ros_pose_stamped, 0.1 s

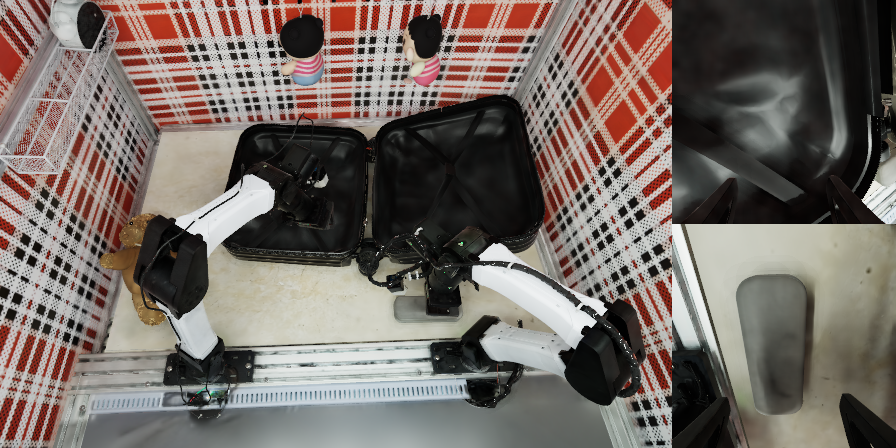R 124 -211 94, 1 1 -100, 100 -4 1, 81. L 308 42 127, 11 -41 -91, -37 -86 35, 60. Camera -166 17 930, 50 -1 -86, -4 -100 -1
right_pose: {position: {x: 0.1235, y: -0.2114, z: 0.0940}, orientation: {x: 0.722, y: 0.692, z: 0.009, w: 0.001}}
right_gripper: {position: 0.0807}
left_pose: {position: {x: 0.3081, y: 0.0424, z: 0.1268}, orientation: {x: 0.961, y: -0.174, z: 0.092, w: 0.196}}
left_gripper: {position: 0.0599}

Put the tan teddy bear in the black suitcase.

right_pose: {position: {x: 0.1170, y: -0.2170, z: 0.0902}, orientation: {x: 0.719, y: 0.695, z: -0.006, w: -0.003}}
right_gripper: {position: 0.0815}
left_pose: {position: {x: 0.3525, y: 0.0805, z: 0.1597}, orientation: {x: 0.970, y: -0.083, z: 0.166, w: 0.154}}
left_gripper: {position: 0.0653}
